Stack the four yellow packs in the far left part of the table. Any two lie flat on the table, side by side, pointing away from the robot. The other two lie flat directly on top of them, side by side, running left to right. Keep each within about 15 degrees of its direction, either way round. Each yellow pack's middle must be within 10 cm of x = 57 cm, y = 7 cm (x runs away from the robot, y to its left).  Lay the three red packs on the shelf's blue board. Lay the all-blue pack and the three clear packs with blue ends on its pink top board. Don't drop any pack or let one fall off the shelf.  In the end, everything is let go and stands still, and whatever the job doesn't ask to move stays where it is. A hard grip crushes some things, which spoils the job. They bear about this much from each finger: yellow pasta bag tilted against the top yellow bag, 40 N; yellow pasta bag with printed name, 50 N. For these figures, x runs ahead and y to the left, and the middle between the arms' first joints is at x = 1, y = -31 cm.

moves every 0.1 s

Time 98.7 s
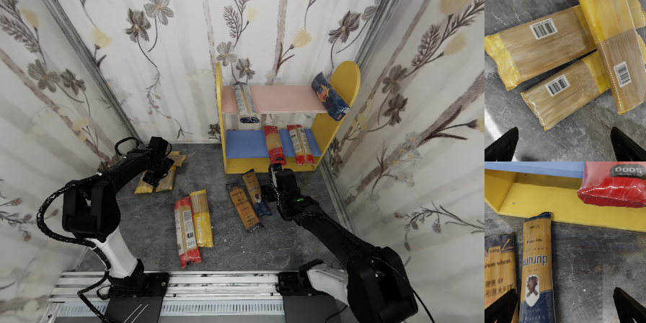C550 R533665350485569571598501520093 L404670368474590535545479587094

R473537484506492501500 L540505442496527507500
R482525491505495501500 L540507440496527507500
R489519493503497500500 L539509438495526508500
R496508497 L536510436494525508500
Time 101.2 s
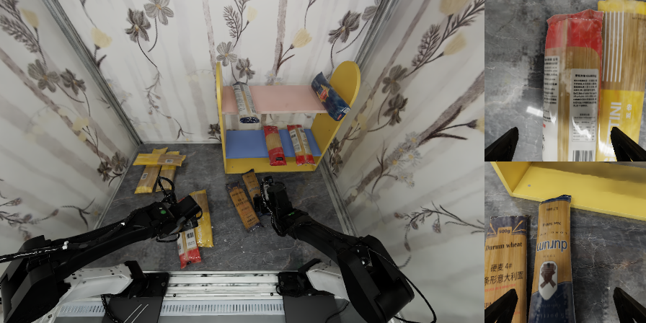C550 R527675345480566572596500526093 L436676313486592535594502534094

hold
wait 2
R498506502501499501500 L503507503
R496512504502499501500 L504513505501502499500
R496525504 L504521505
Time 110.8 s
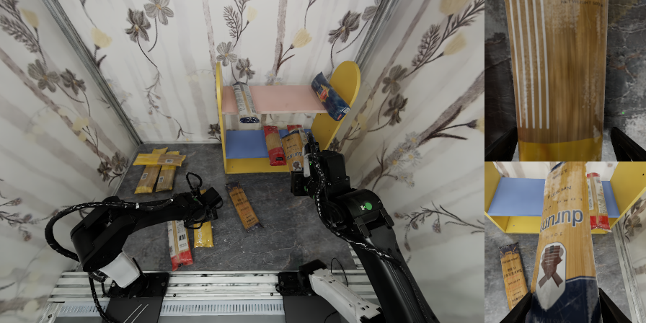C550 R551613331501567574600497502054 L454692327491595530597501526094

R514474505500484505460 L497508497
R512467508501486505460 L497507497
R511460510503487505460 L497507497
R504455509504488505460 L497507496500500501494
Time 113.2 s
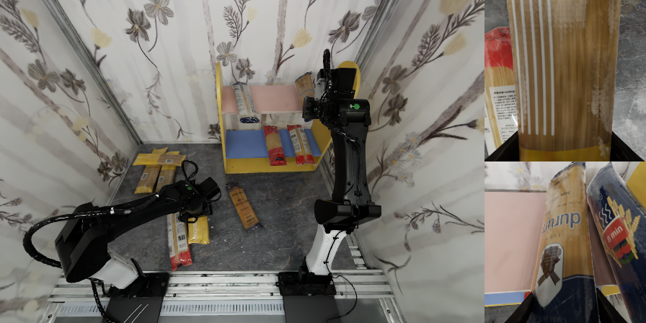C550 R564589391504554584600496498051 L452674325487596526597506525077

R481516514498490505490 L506477506505500496500
R482516514498490505535 L505483505504500497500
R481516514498490505535 L502492502
R481516513498490505529
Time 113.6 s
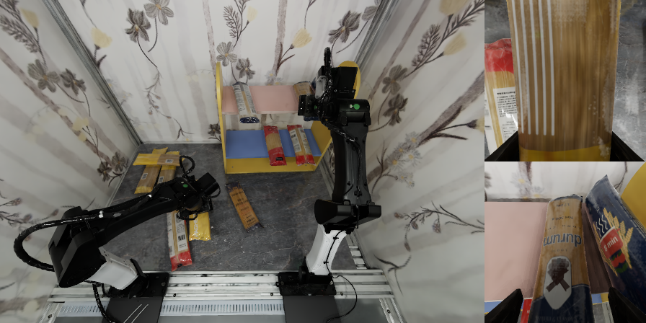C550 R564585393504549587600496497083 L453669327491595530597501526077

R481525508493490505500 L498502499
R482531505490490505500 L499502500
R485530504490491505500 L500502501
R487526501491493504500 L500502501
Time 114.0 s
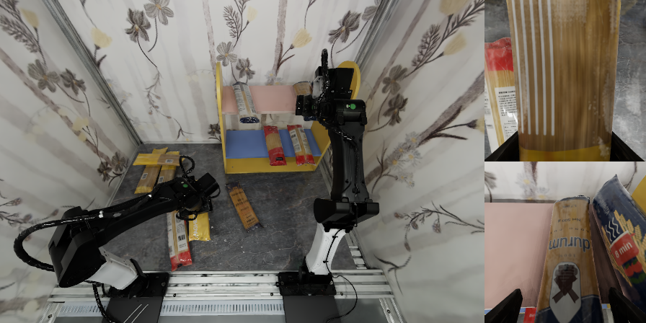C550 R563587395501550587600497501084 L453669327491595529597502526077

R489519498493494503500 L500502501
R490518498493494503500 L500502501
R490505493496494503500 L500502501
R491494488499495503500 L500502501
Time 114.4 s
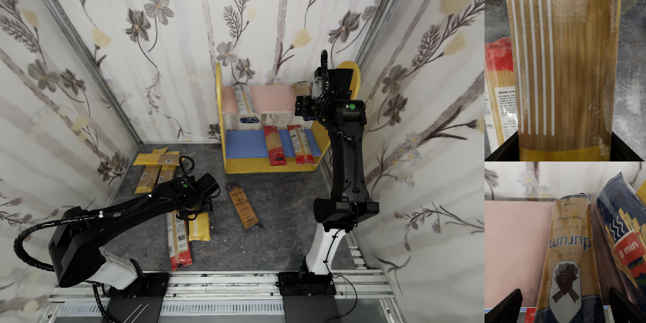C550 R562588396499550586600498502084 L453669327491595529597502526077

R493481473501495503500 L500502501
R495468459503496502500 L500502501
R496464454504497502500 L500502501
R499459454505499501500
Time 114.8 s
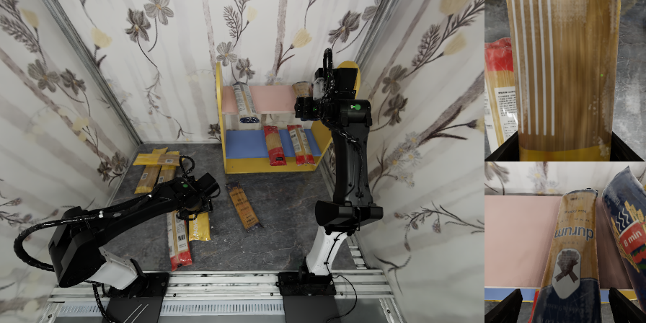C550 R560587390494552585600501507084 L453669327491595529597501526077

R502461465507500500500 L499502501
R505467476507502499500 L499502500
R506474483507502499500 L499502500
R507474485507503499500 L499502499
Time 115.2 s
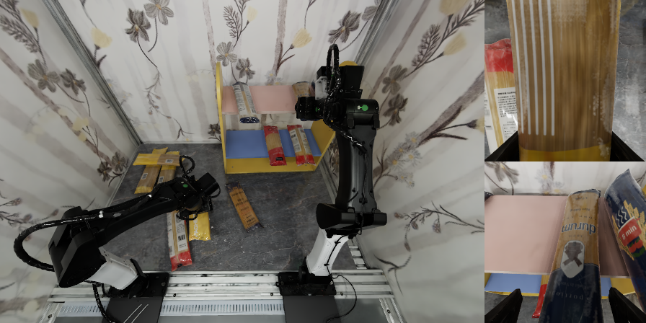C550 R559584386491553584600502509084 L453668327491595530597501526077

R507473486508503499500 L499502499
R507471486509503499500 L499502499
R507473487508503498500 L499502499
R506479492507503499500 L499502499
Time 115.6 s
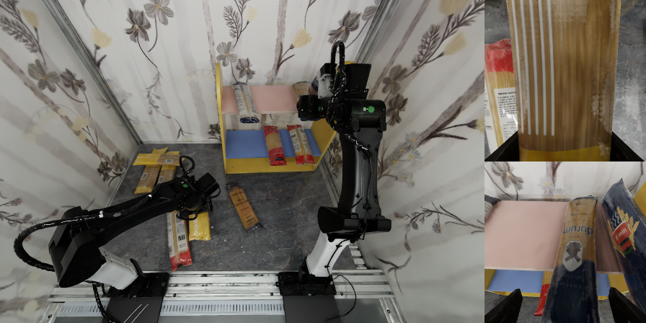C550 R559579382492549587600502509084 L453669327491595530597501526077

R505489499504502499500 L499502499
R504498505
R503502506
R502503506
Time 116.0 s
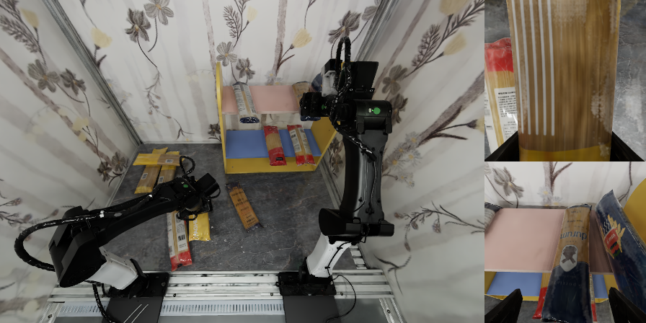C550 R560576380493546589600501507084 L453669327490595529597502526077

R501505506
R500509507
R500509506
R500506504
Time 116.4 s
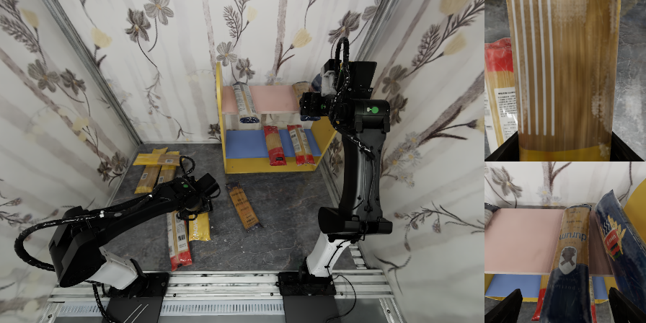C550 R560577382493546588600501507084 L453669327490595529597502526077

R500502501
hold
hold
hold
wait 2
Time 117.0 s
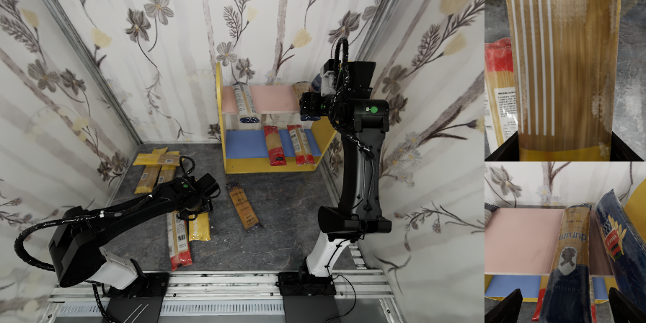C550 R560577382494546588600501507084 L453669327490595529597502526077

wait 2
R499502499
R499502499
R500504489497500500500 L491499503500495500500
R500506478494499500500 L482499506500490500500
R501506453490499499510 L460497516500479501500
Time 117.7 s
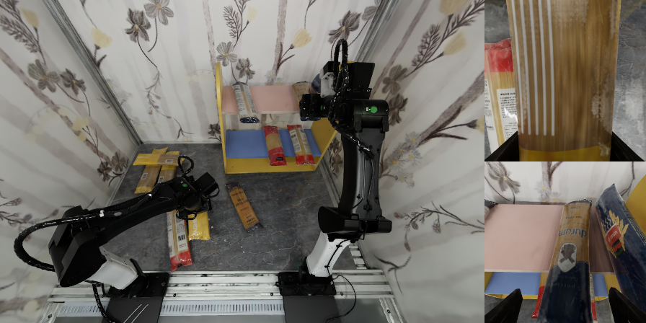C550 R561579381494550586600501506086 L451669328489595529595502530077

R503499428489499499510 L440495524500469501500
R499497418492499499506 L425493531500461501500
R495499419495499499500 L420492533500458501500
R487514440496497499500 L423492537499457501500
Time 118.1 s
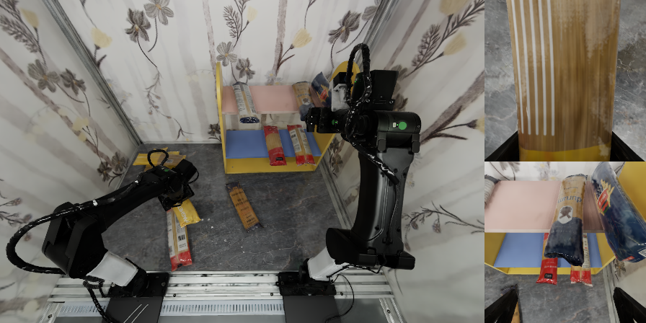C550 R561579359495557582600501505093 L427669338478595521575503566077

R484525462498497499500 L428491543500457501500
R479538481500496499500 L436492546500460501500
R474541491502496499500 L441494544500462501500
R471541492506496499500 L451495538499467501500
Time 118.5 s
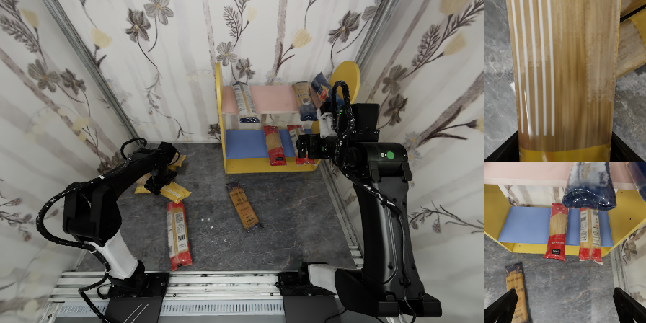C550 R554596349491564576599501511093 L407670355470595511541502591077

R470538491509497500500 L457496532498470501500
R468542488510497501500 L463496526497474501500
R466545488511498502500 L467495523497476501500
R464549489510497503500 L469497523498479501500
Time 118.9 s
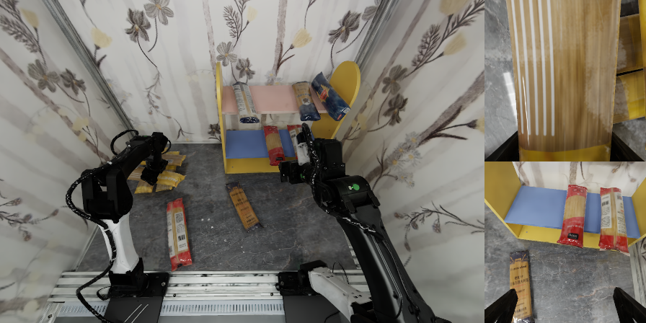C550 R543617342486564576598500519093 L395672369468595504516501599077

R464551490510498503500 L471499524499481501500
R464550491510498504500 L475511525501486501500
R462550491510498505500 L479521526501490501500
R462550491510498506500 L486527518500494500500
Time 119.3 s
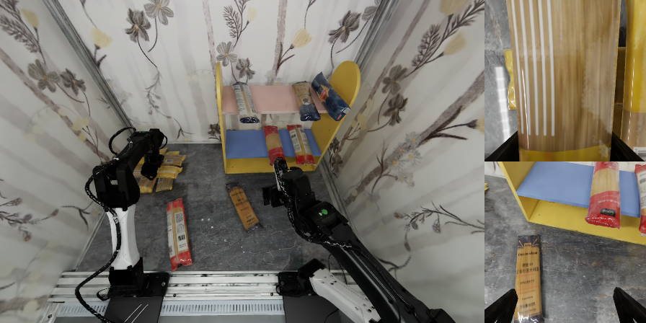C550 R530640335480564574596499527093 L388678379467595501503500600077

R461549491510498506500 L490528516500497500500
R460550490509497507500 L494518507
R459550490509497507500 L496509502500499500500
R462547491507497507500 L497500499
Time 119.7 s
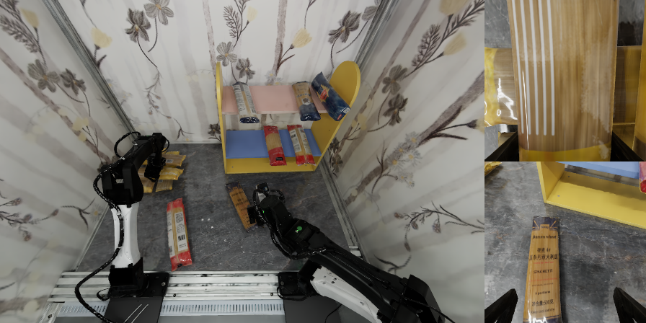C550 R517663329473563573593498536093 L387686382467595500502500600077

R466543491506497506500 L497500495
R475525495506498506500 L497500493497499500518
R481514498506499506500 L497499492497499500518
R489501501505500506500 L498499491497499500512
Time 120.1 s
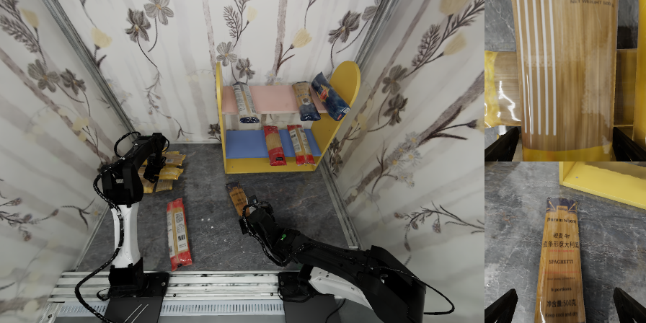C550 R510675325469563571591498541093 L386686382466594500502500600094

R494498501504501504500 L500500492497499498500
R499498500503501503500 L501493491497499498500
L501487491496499498500
R501501498 L501476492497499498500
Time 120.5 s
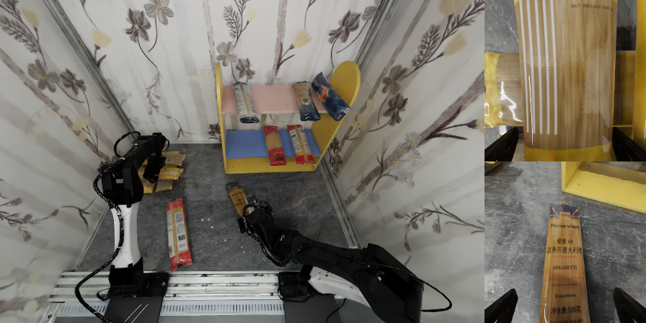C550 R508674326468560573591500541093 L386685382465594500502500600094

R502502498 L501466492497499498500
R502502498 L501461487496499498500
R502502498 L501459480495499497500
L502468478495499497500
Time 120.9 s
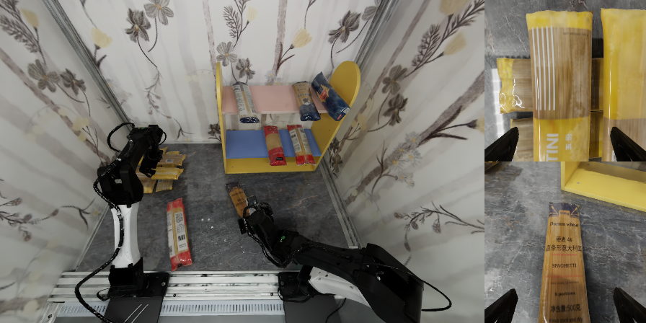C550 R509675326468560573591499541093 L386674383465594502501498600094

L502475479495499497500
L502480484497499497500
L502483488498499497500
L502486490
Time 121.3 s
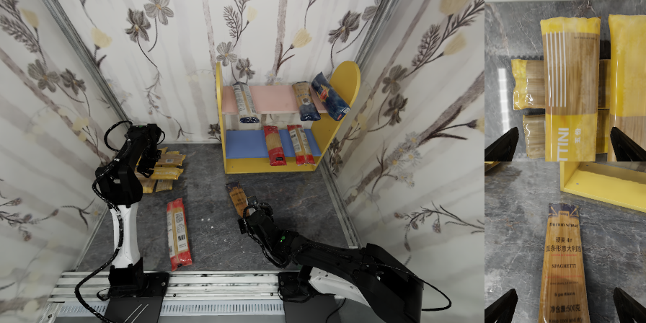C550 R509675326468560574592500540093 L386671380465594499501501600094

L502487491
L502488492
L503488492
L503489493
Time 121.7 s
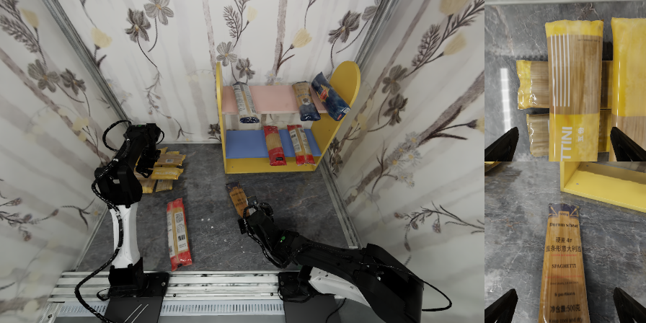C550 R509675326468560574592500540093 L385670379465594498500502600094

L503491496
L503496498
L503501499
L502505499
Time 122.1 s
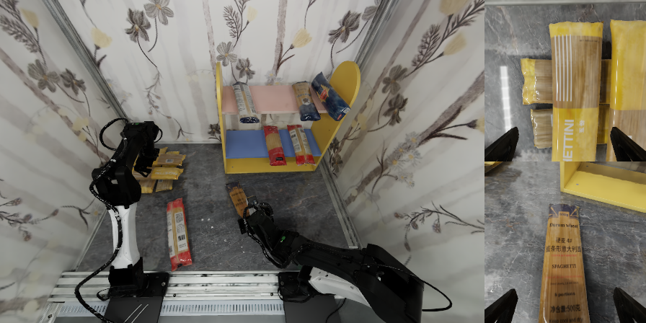C550 R509675326468559574592500540093 L386667378467595499500501600094

L501504500
L501504500
L500504500
L500504500
L500504500
L500504500
L500504500
L500504500
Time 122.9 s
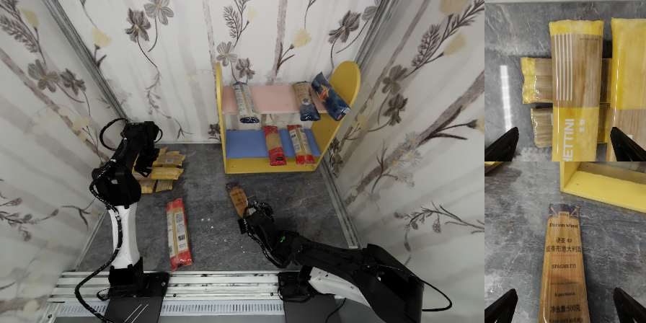C550 R509675326468559574592500540093 L386667378468595499500501600094

L500503500
L500503500
L500502501
hold
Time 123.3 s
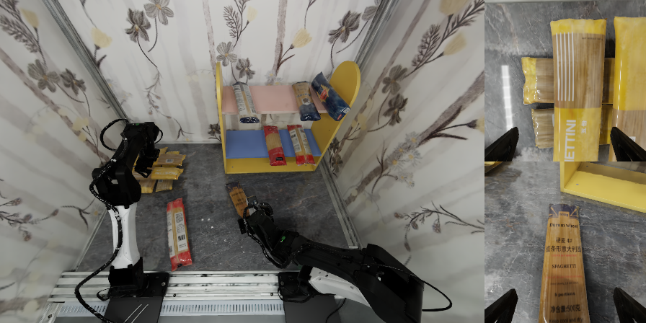C550 R509675326468559574592500540093 L386668378468595498500502600094

hold
hold
R496505503501499501500 L502500499502504502500
R492509506502499503500 L504499496504507504500
R490524509502499503500 L510496487506511505500
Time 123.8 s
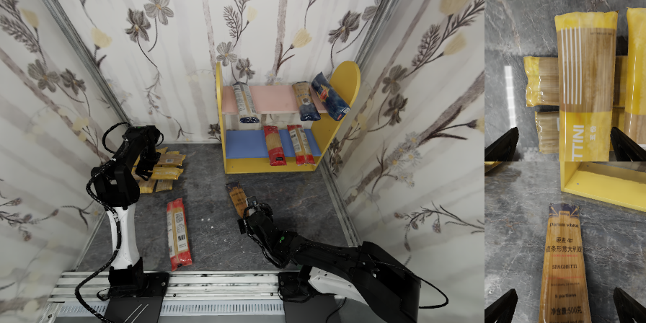C550 R508677326468559574592500540093 L386672374468595496502505600094

R489534511502499503500 L513485485510514507500
R492535510502499503500 L519478482513517508500
R493529508503499504500 L521478481514519509500
R493515509505499506500 L523483475514521510500
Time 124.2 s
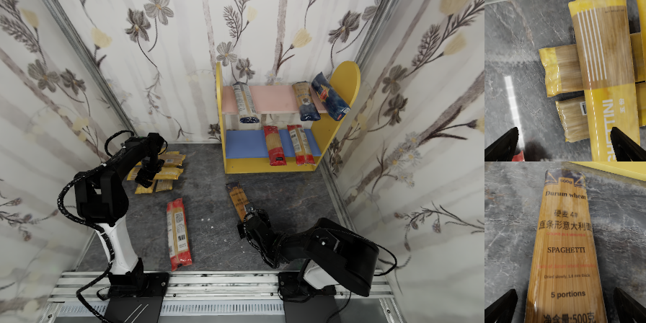C550 R508692326470563571591498541093 L393669363464593507518500598094

R493509508505499505500 L524487470513522511500
R494503508504500505500 L527489464514524512500
R498505505 L529489460515525512500
R500505503 L533491454517526513500
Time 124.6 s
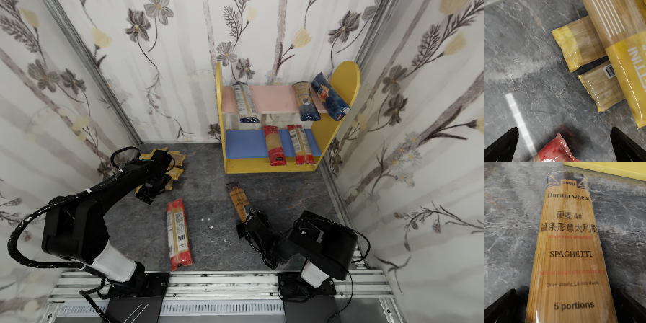C550 R507694327467559574591500541093 L403669344460588524543496590094

R502505502500500499500 L535493450518526514500
R502505501 L536496448518525513500
R502505501 L535499447518523512500
R503505501499500498460 L533502452518519509500
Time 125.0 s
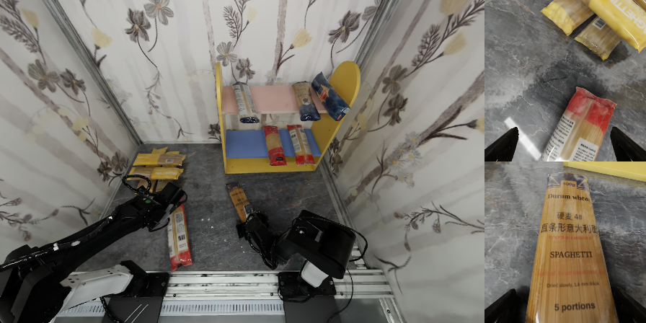C550 R507694327467558574591501541085 L417670323463579549571490570094

R503505501499500498460 L531504455517516506500
R502505500499499498460 L527506458513518508500
R501505500499499498460 L524508459510520511500
R501505500499499498460 L519509460508518511500
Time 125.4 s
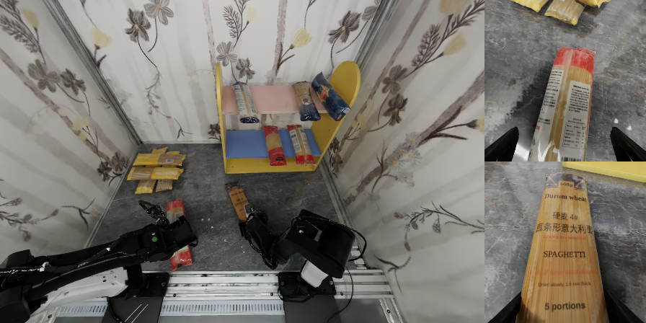C550 R507694328467558574591501540070 L431673308477572566589488544094

R501505499498499498460 L516509461508514509500
R504509497497499497490 L507507471507508507500
R506512496496499495490 L500505480506503505500
R509509493494499493490 L493500493505498503500
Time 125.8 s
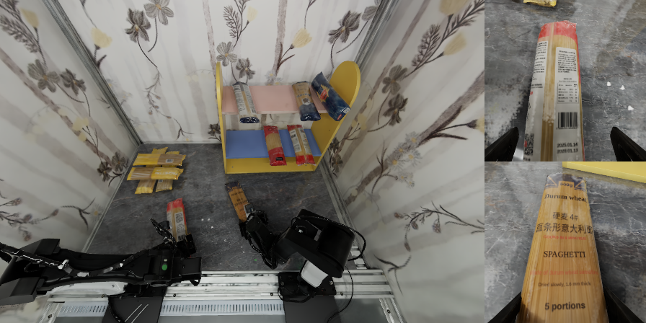C550 R507694328467558574591501541070 L437677298484569570595491531094

R513507490492500490490 L490498498505498504500
R515497488491500489490 L490497501504498504500
R516489487492500490490 L491497502504499505500
R514479488495501492490 L491498503503500505500
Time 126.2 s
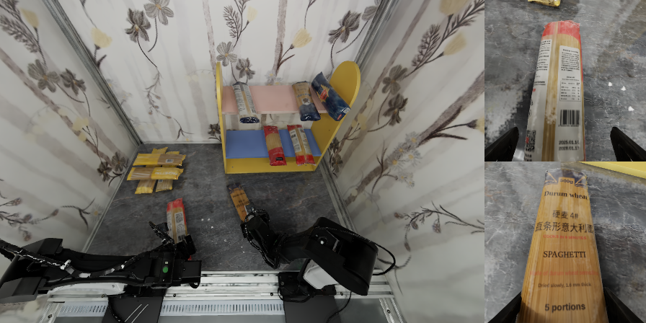C550 R510692325470565570591497541070 L436677297483568571594489534094

R509471491497501495490 L492498503503500506500
R505462495500502498490 L493498502503501505500
R502453498503504501490 L495498502502501504500
R500444502506506504490 L497499501
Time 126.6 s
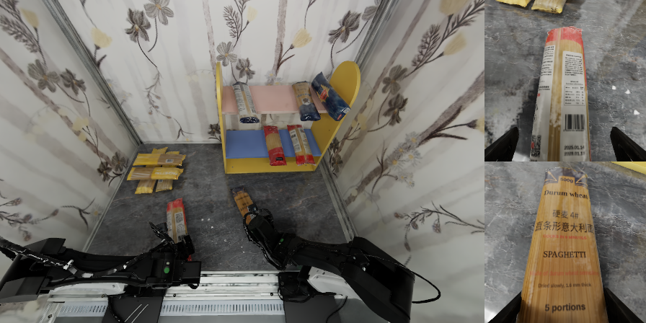C550 R514687320475572565590493543070 L435676298480566573594492533094

R498435507509509506490
R499425514511514508490
R500417519513518508490
R503413520514521508490
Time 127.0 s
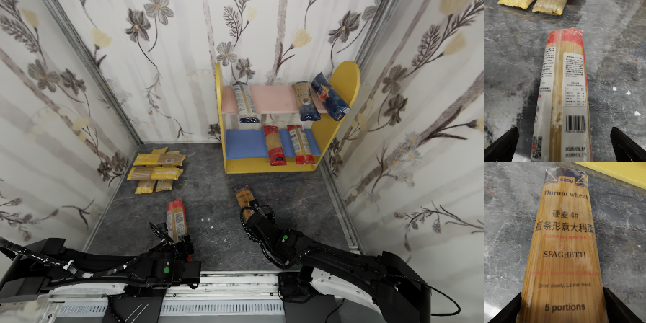C550 R515675319481573565592491537070 L434676298480565573594493533094

R506413519514522507490
R509413517514523507490
R512412515514523507490
R509412516515523508490
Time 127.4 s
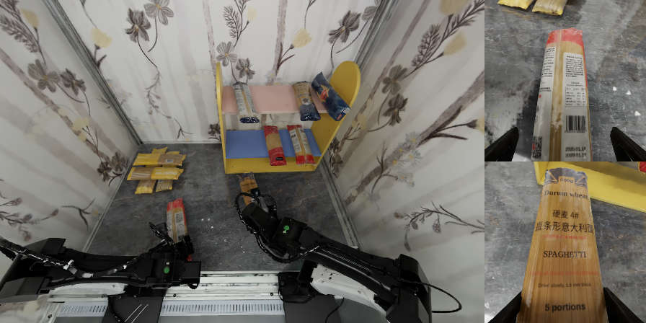C550 R515657321490571569597490524070 L434676298480565573594493533094

R506413517515521508490
R500424517515517510490
R497433516515513511490
R499449513515510510490
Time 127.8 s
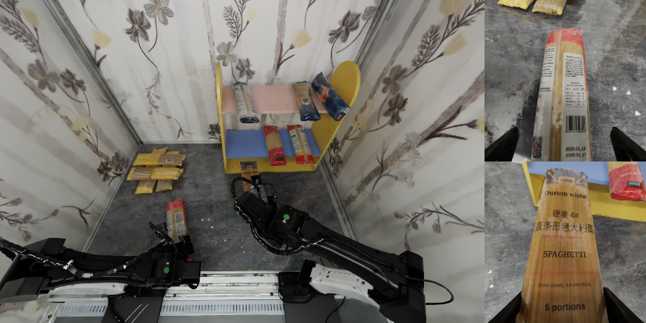C550 R513643323494569572599493515070 L434676298480565573594493532094

R502459512514509508490
R503463511514508507490
R503463511514508508490
R502462512514508508490
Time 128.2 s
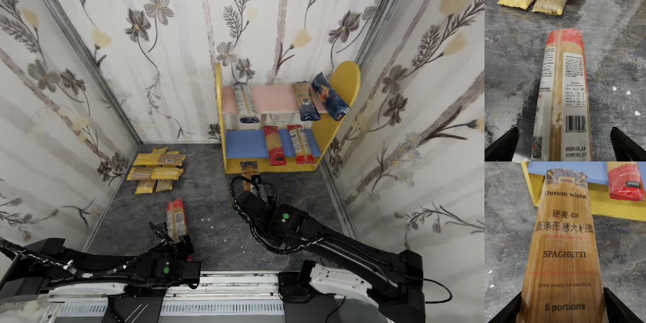C550 R513642323495570572599493514070 L434676298480565573594493532094

R502461512515508509490
R502463512514508508490
R504470511512507506490
R505477508510506504490
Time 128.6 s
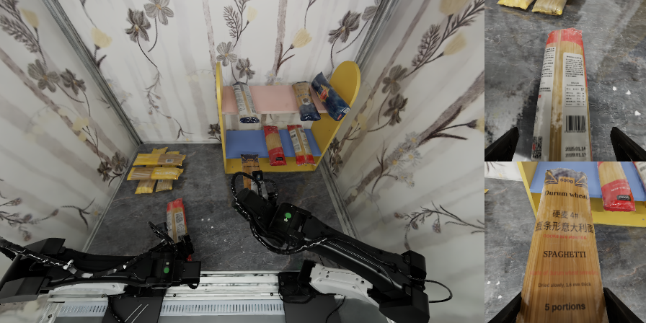C550 R512636325494564577600498510070 L434676298480565573594493532094

R505485506507504502490
R504492503504503501490
R502497502
R500500500
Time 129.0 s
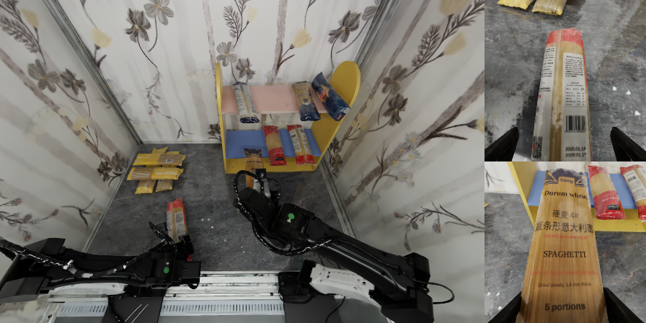C550 R514633326496559580600499506070 L434676298480565573594493532094

hold
hold
R505497498498498496490 L502507499500500498500
R510493496496497493490 L503515499
R519473497496496492490 L504523499
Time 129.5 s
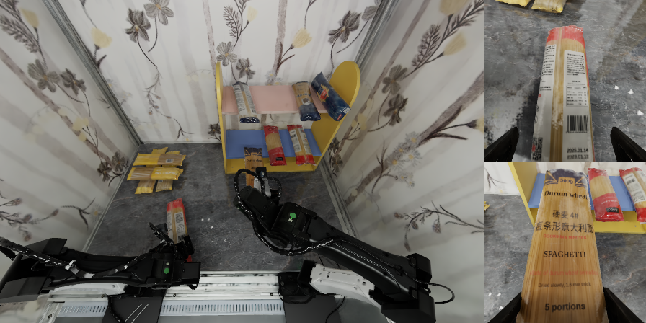C550 R514630326496559581600498507070 L434679298480565573594493532094

R525458498495495492490 L505529499500500497500
R528447501496495495490 L506531499500500497500
R526444501497495496490 L506531500500500496500
R522452499496494496490 L507524500501500496500
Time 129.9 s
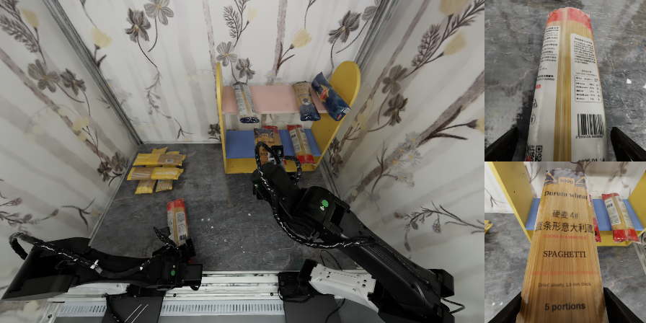C550 R523607329497554584600500504070 L434687298480565573594492532094

R517460499494493495490 L503521499
R511469501493492495490 L500515498499499500500
R506476504492492494490 L499511499
R502481504491491494490 L500507499
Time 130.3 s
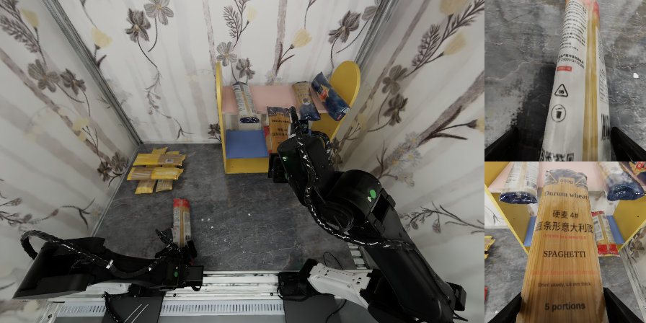C550 R531588331498551586600501502070 L435691298481565573594492532094

R500482504492490495490 L499505499
R496483507493489497490 L498504498499499501460
R494484510494488498490 L497503499499499502460
R486486531498488499490 L496503499499499502460
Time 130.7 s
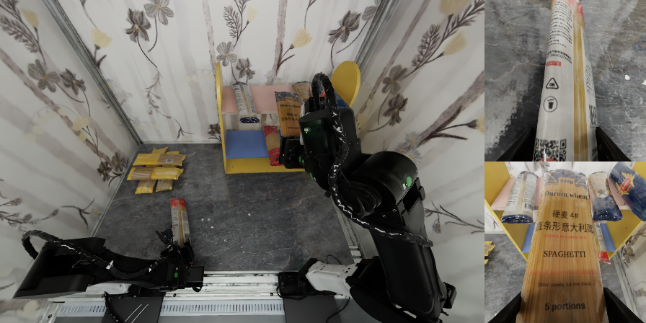C550 R536576333498550587600501502070 L436691298483563576594488531059

R479487551503488501490 L493507496496499503460
R475498572504488501490 L493509495495499504460
R471502587506488502490 L492512493492499505460
R470504592507488503490 L491514491491499506460
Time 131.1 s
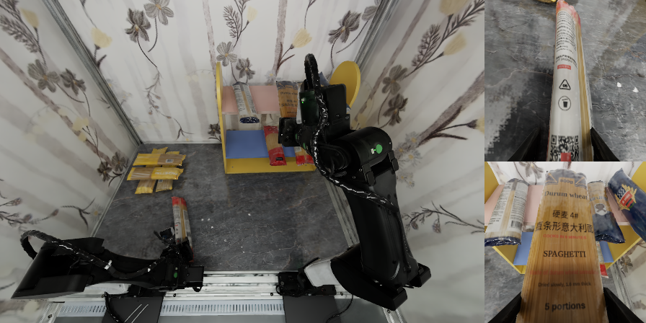C550 R537577352502551586600497500070 L437689300484559579594484530047

R471503592509488504490 L491515490490499506460
R473501588510489504490 L491506490489499506460
R477497584510489505490 L491498489489499506460
R479498573509490505490 L490483489488499507490
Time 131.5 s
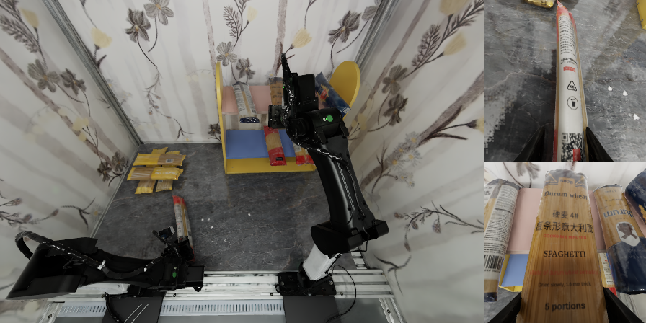C550 R535584375503552586600495500070 L438686300486558580593481530040

R481502564507490506490 L486474488488499510461
R482512545502490505490 L482463489489500512465
R483519532498490505490 L484451493493500511467
R484517519497490505490 L490437499498500509467
